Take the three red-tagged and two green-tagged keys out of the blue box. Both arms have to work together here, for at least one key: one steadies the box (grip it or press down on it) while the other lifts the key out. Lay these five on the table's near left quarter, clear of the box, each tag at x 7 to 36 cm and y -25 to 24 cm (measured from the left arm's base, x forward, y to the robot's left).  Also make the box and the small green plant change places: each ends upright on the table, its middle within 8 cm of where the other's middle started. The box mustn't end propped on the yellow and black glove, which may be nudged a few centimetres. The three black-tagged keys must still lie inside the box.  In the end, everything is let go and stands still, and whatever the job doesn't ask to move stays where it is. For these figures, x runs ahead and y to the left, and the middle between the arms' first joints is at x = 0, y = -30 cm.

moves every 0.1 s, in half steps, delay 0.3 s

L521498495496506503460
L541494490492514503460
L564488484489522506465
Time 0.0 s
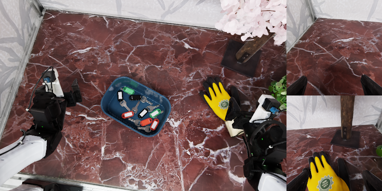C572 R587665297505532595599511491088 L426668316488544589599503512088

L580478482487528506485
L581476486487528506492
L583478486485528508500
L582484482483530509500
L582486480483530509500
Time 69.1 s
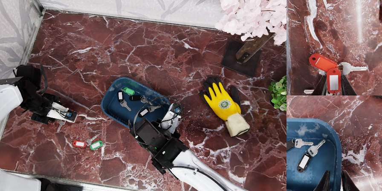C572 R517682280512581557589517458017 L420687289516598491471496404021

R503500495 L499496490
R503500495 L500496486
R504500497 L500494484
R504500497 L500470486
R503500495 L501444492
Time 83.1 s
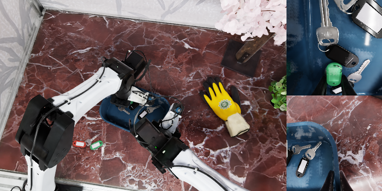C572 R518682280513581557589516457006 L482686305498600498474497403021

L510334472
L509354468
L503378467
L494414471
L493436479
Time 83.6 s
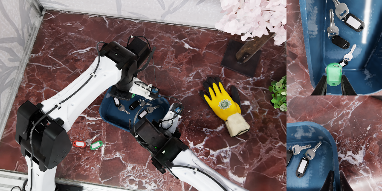C572 R518682280513581557589516457006 L485668307498600498473498404021

L496444484504496497500
L501444492507496495500
L503446493507496493500
L503446495509498493500
L503450495509498493500
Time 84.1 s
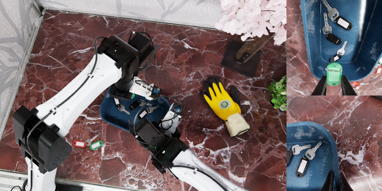C572 R518682280513581557589516457006 L485662303496600495473494404021

L504462497507498495500
L504480497
hold
L498512500
L498512500
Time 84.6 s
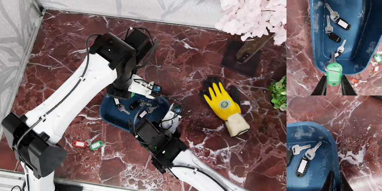C572 R518682280513581557589516457006 L485654303499600500475500403021

L498512500
L498510502
L498510502
L500510500
L498510500
L498510500
L500508500
L500506502
L500506502
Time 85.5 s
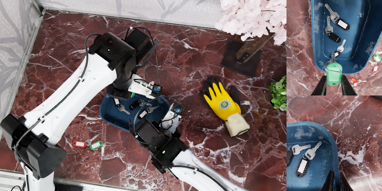C572 R518682280513581557589516457006 L485654302499600499475499403021

L500506502
L500504500
hold
hold
hold
L478500489500494500500
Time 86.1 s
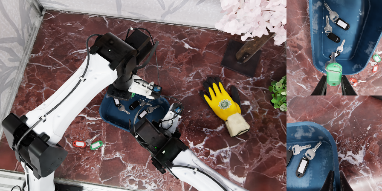C572 R518682280513581557589516457006 L485655302499600499475498403021

L458502476500486500500
L438496461500478500500
L428472464509470495500
L429458470515466490500
L453460483515474490500
L453470481513474492500
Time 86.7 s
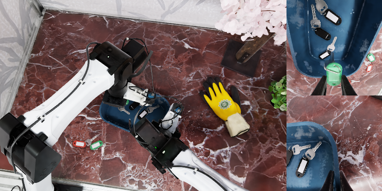C572 R518682280513581557589516457006 L478660296494600492480491402021

L448482473509474495500
L430486462507470495500
L444478474509474495500
L446480476511472494500
L443488470509472495500
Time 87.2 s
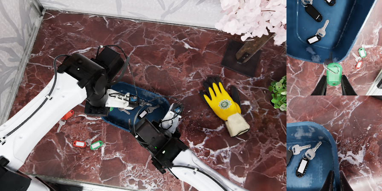C572 R518682280513581557589516457006 L465658289496600495497494400021

L429496460507468495500
L445490472507474495500
R502490502 L456506478509474495500
R503478506 L463528479509472495500
R505468507500502500495 L453550472508468497500
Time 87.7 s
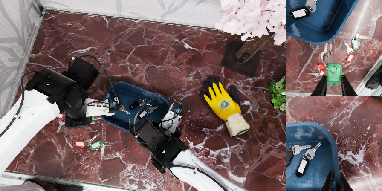C572 R518682280513581557589516457006 L451659281497600495515495401021

R505468507 L468532487508474497500
R514462524502510502495 L473532498511474494500
R522460539502516502495 L474540502515474494500
R528456551505520503495 L467554493514472496500
R541462573507530505495 L461544485512476496500
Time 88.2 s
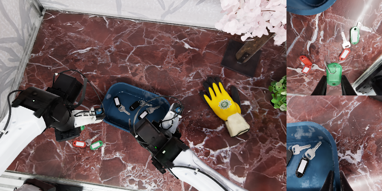C572 R518681279514582556589514457006 L442667274497600493532494405021

R545470588509536507495 L458530492514480496500
R540474593511536508495 L459518496516484496500
R543476597511538508495 L456518490514488496500
R545476599513540508495 L455522480508494497500
R544476595513540508495 L459518484508496499500
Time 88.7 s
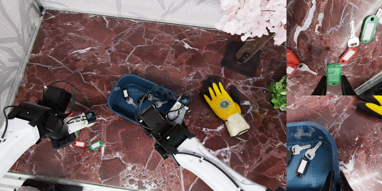C572 R525678286522583551585509448006 L434677270498600494547496412021

R547478596515542506495 L466518491510502499500
R549478598515542506495 L469520494510506499500
R547480596515540504495 L471520494510506499500
R553480597515542504495 L478518499510506499500
R557482597514544502495 L487514506510508499500
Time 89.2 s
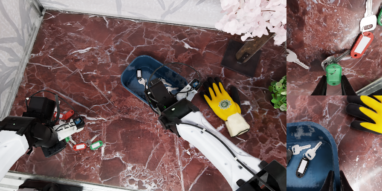C572 R532678300531584545574509433006 L425683264499600494554496416021

R549482584514540502495 L492508511510508499500
R545486570514536502495 L496502511510506499500
R541490559514534500495 L499498508508504499500
R534500550514526500495 L501498506506504499500
R530512540514520500495 L501496506506504499500
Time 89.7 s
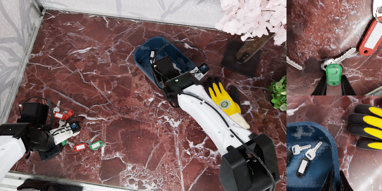C572 R539679315539584539560510420006 L421687262500600495553496415021

R526516528514516500495 L501496506506504499500
R526520524512514500495 L501496506
R526518523510514499495 L501496504
R525514521508514499495
R525510519508512499534 L500498500500500500514
